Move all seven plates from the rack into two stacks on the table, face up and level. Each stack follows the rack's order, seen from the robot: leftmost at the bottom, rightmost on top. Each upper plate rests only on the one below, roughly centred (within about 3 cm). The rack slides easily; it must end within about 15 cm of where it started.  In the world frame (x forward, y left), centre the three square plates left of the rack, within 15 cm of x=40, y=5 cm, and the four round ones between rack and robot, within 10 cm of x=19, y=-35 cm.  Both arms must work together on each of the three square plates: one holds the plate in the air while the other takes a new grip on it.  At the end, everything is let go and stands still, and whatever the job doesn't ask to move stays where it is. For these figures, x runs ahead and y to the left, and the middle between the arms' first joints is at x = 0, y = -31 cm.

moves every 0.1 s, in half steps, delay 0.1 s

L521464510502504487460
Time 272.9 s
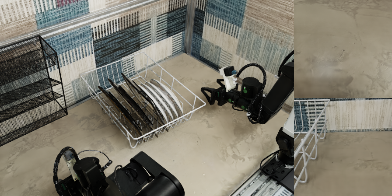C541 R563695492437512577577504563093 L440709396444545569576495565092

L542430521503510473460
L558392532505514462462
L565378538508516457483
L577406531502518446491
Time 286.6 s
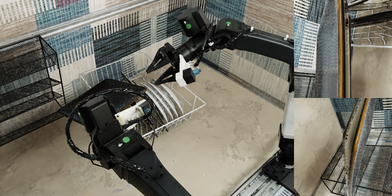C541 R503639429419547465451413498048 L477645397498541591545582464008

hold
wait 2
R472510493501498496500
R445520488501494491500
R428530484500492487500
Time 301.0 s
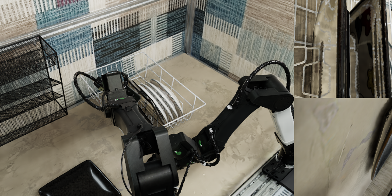C541 R494720400417556498448421468021 L484677449513556582561431538037

R504430464487488524500 L495506510
R500430464487488524500 L497506510
R495432463487488524500 L496504508
R491436463489488523500 L496504506
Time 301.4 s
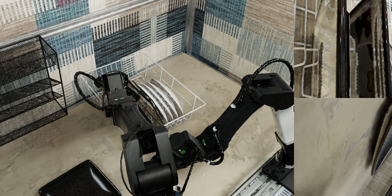C541 R496718400416555498449420468021 L484678450513556582561431538037

R491440463489488523500 L496502506
R488440462489488523500 L495504504
R490440461489488523500 L497504503
R488444468490488521500
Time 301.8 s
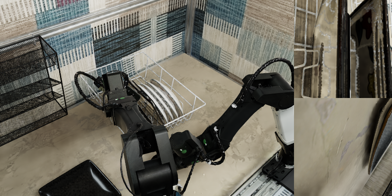C541 R496716399415552497451419469021 L484678450512556582561431539037

R489456476493490515500
R493474486495494510500
R497492492
hold
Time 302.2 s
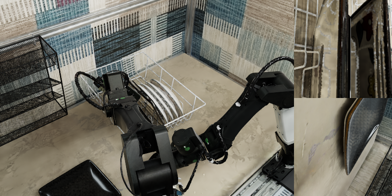C541 R495711396411546492458414470021 L484678450511556582561431539037

R502506499
R503506501
R501508502
R501506502
R501506502
R501506502
R501506502
R501506502
R501504502
R501506502501500497527 L500502500498500501463
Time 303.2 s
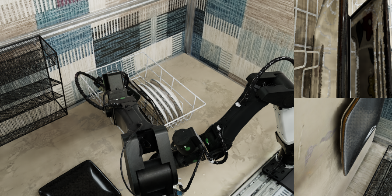C541 R495710396411545491459414470021 L484678450511556582560431539037

R501506502501500497527 L500502500498500501464
R501504502501500497514 L500502500498500501485
R501504502 L502500499500502500495
R501504502 L502500499500502500494
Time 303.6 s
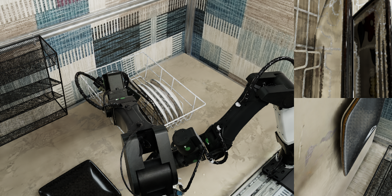C541 R495710396411545491459414470047 L483678450511556582560431540007

L500500500500500500494
L496476501504500501494
L490452502510502498494
L482424496512502493494
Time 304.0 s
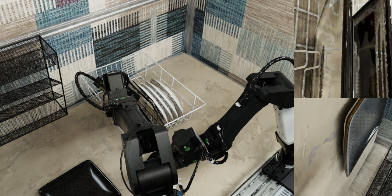C541 R495711396412546492458415470047 L483678450511557582560431540007

L476398492516502490494
L478396493518502491494
L477374489521502494494
L474356488522502496494
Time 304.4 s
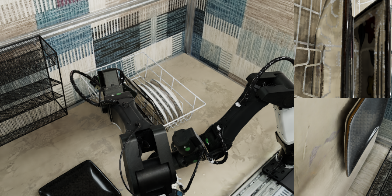C541 R495711396412546492458415470047 L481675449513559580557429542007

L471342485523502498494
L477360489524504502494
R507488506498500501500 L478358487524504506494
R516476513496500501500 L477352483521504511494
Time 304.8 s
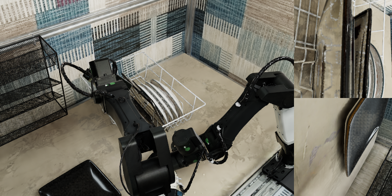C541 R495711396412547492458415469047 L479665446515560578554428544007

R523466517496498499500 L469336479520504514494
R523468515 L472354482523502515494
R517478511 L480380486524502513494
R523486511495498498500 L498388477525504516494
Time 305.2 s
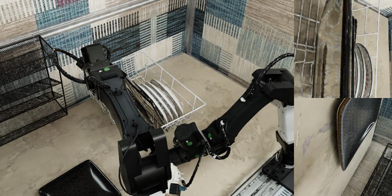C541 R496706398411545491460413471047 L473654444512562578556431546007

R531488516494498496500 L506374464527506522494
R538474522494498496500 L508344457534506528494
R527472516494498500500 L507336468541506525494
R517482506 L509336478545506524494
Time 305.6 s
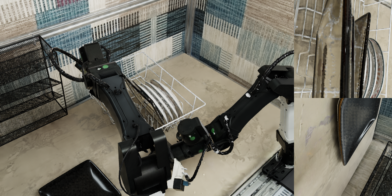C541 R500702400412545490459413472047 L474655439510568573559437550007

R513502500 L509346484545506520494
R515508501498498494500 L509356488545504518494
R526494512496498495500 L510344469544508528494
R526492512496500495500 L510346469544508528494
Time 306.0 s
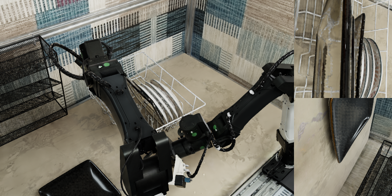C541 R500702400412546488458414472047 L474651438509567574562438548007

R521490511 L511354471543508525494
R524478514495498498500 L509354461541508532494
R526484514494498496500 L505374466537508531494
R538472522492498496500 L501386457532514541494
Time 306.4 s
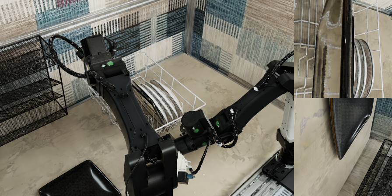C541 R503699403412547488458413473047 L476642433506562578569441542007

R544462527490498497500 L499394449529518549494
R553460528490496495500 L495406446525522557494
R553458529489496493500 L495418444522526560494
R555462527488494491500 L496428448521528563494
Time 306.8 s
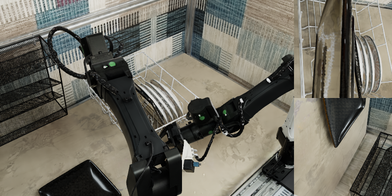C541 R508690408411544487459412476047 L475638426503562578583455534007

R556468526490494489500 L495440451516528562494
R554470525490494489500 L494448455514530563494
R551468524490492489500 L493452458514530563494
R542460523490492489500 L493452458517530564494
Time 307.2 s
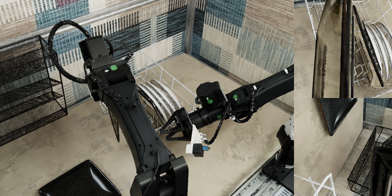C541 R514682414412546484458412480047 L475638419500565576595476521007

R535450521488492491500 L493452458520530565494
R524436519487490494500 L496448461522532566494
R521434518487490494500 L494446466525532568494
R514434516487490494500 L494444472528534566494
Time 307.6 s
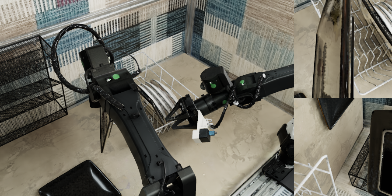C541 R517673420414547481456412484047 L475642411497568573600498506007

R514436514487490494500 L492444479531534567494
R507438512486490492500 L490442484534534569494
R500440513486490492500 L492440490538536569494
R493446509486490490500 L493436492540536568494
